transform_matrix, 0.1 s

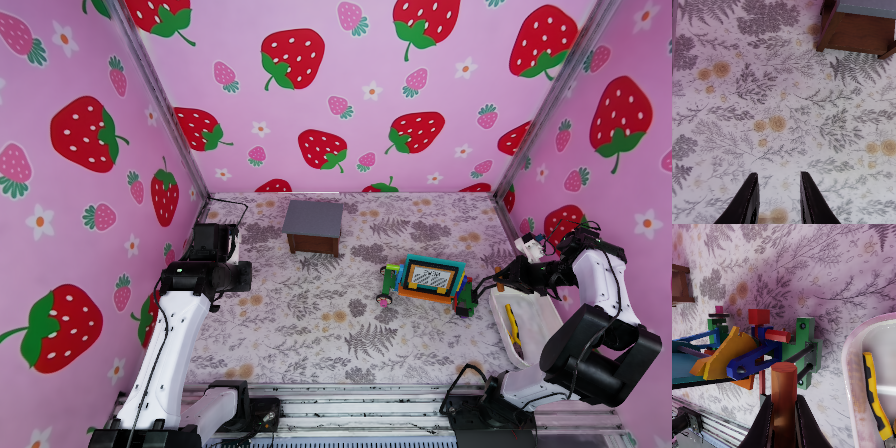R 278 -366 167, 37 45 -81, -17 -83 -54, 15. L 264 301 219, 49 0 -87, -1 -100 0, 29. Camera -122 61 885, 64 0 -77, -1 -100 -1
right matrix: 0.915 -0.170 0.366 0.278 -0.335 -0.825 0.454 -0.366 0.225 -0.538 -0.812 0.167; gripper: 0.015
left matrix: 0.869 -0.006 0.495 0.264 -0.008 -1.000 0.001 0.301 0.495 -0.004 -0.869 0.219; gripper: 0.029

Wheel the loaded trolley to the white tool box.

right matrix: 0.917 -0.174 0.359 0.276 -0.336 -0.822 0.459 -0.365 0.215 -0.542 -0.812 0.167; gripper: 0.000
left matrix: 0.870 -0.006 0.494 0.264 -0.008 -1.000 0.001 0.301 0.493 -0.004 -0.870 0.219
